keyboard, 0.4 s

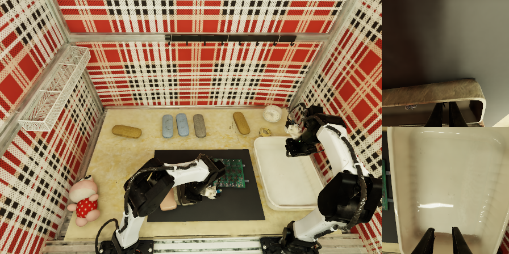R 431 720 452, -2 99 16, 99 0 11, 20. L 2 871 329, -28 96 0, -5 -1 -100, 9. Camera 895, 1 77 64, 100 -1 0

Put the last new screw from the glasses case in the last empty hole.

L> f1 x1
